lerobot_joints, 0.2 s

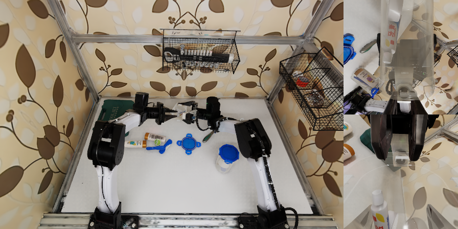R joints 19 141 94 34 -53 -64, 524 28 129, 28 95 -12, 59 -8 80, 71. L joints -12 119 82 0 61 -92, 462 58 175, 20 -94 -28, 61 -11 79, 20. Camera -134 67 885, 64 1 -77, 1 -100 0
{"right_j1.pos": 19.4, "right_j2.pos": 140.7, "right_j3.pos": 94.3, "right_j4.pos": 33.5, "right_j5.pos": -52.7, "right_j6.pos": -64.0, "right_grip.pos": 75, "left_j1.pos": -11.7, "left_j2.pos": 119.4, "left_j3.pos": 82.1, "left_j4.pos": -0.1, "left_j5.pos": 60.5, "left_j6.pos": -91.7, "left_grip.pos": 21}

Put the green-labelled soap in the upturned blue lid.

{"right_j1.pos": 19.4, "right_j2.pos": 140.7, "right_j3.pos": 94.3, "right_j4.pos": 33.5, "right_j5.pos": -52.7, "right_j6.pos": -64.0, "right_grip.pos": 64, "left_j1.pos": -10.3, "left_j2.pos": 116.5, "left_j3.pos": 80.7, "left_j4.pos": -7.2, "left_j5.pos": 62.3, "left_j6.pos": -86.5, "left_grip.pos": 20}
